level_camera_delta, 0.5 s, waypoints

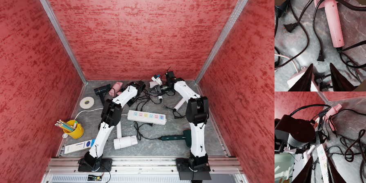R 100 698 550, -90 43 0, 35 74 58, 35. L -61 812 534, -31 93 21, 60 2 80, 45. Camera 877, 0 78 62, 100 0 0

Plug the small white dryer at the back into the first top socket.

R500499500500500500501 L501544496500507499501
